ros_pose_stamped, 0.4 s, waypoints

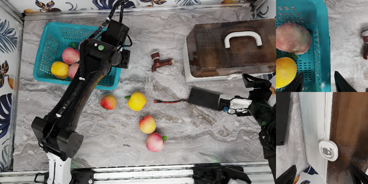R 330 -364 164, 76 4 -65, 65 3 76, 93. L 481 82 110, 29 -4 -95, -19 -98 -1, 56. Camera 218 -2 787, 18 1 -98, -4 -100 -2
right_pose: {position: {x: 0.3302, y: -0.3641, z: 0.1641}, orientation: {x: 0.627, y: 0.657, z: 0.305, w: 0.287}}
right_gripper: {position: 0.0931}
left_pose: {position: {x: 0.4810, y: 0.0819, z: 0.1095}, orientation: {x: 0.984, y: -0.095, z: 0.150, w: 0.007}}
left_gripper: {position: 0.0565}

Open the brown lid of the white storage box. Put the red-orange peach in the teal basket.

right_pose: {position: {x: 0.3618, y: -0.3585, z: 0.1740}, orientation: {x: 0.632, y: 0.647, z: 0.307, w: 0.296}}
right_gripper: {position: 0.0934}
left_pose: {position: {x: 0.4773, y: 0.0419, z: 0.0910}, orientation: {x: 0.981, y: -0.096, z: 0.166, w: 0.017}}
left_gripper: {position: 0.0556}
